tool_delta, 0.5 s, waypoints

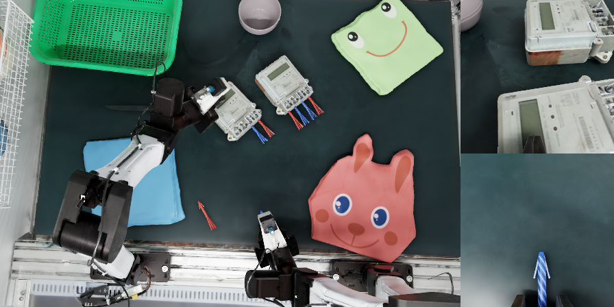R 93 926 -67, -23 71 67, 94 -1 34, 26. L -28 877 255, 69 57 46, 54 2 -84, 0. Camera 940, 0 99 13, 100 0 0

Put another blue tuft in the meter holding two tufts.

R497500504501498501496 L490502501499497497500
